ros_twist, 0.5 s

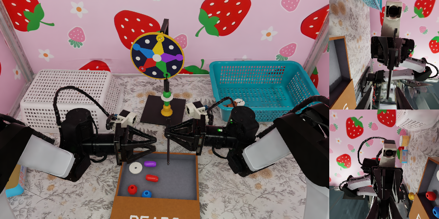R 310 -11 171, 8 100 3, 1 3 -100, 14. L 278 40 163, 4 -100 -5, 4 -5 100, 34. Camera -119 0 714, 69 1 -73, 1 -100 0

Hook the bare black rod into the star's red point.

right_twist: {linear: {x: 0.014, y: -0.025, z: -0.017}, angular: {x: -0.17, y: 0.11, z: -0.13}}
right_gripper: {position: 0.000}
left_twist: {linear: {x: -0.030, y: 0.029, z: -0.034}, angular: {x: 0.61, y: -0.03, z: 0.23}}
left_gripper: {position: 0.035}
